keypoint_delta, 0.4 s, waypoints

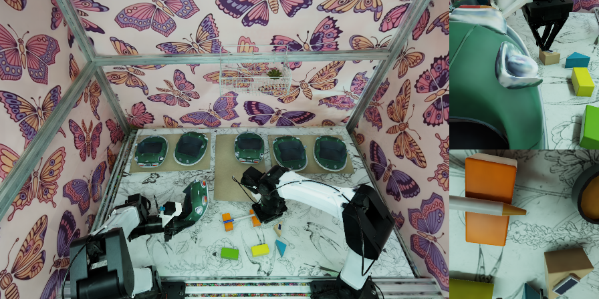R 139 803 336, 5 100 -5, 91 -3 40, 24. L -126 748 312, 95 23 21, 22 0 -98, 21. Camera 883, -1 77 63, 100 2 0

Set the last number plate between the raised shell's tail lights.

R529495491495500526503499486 L500500500496500520505500480
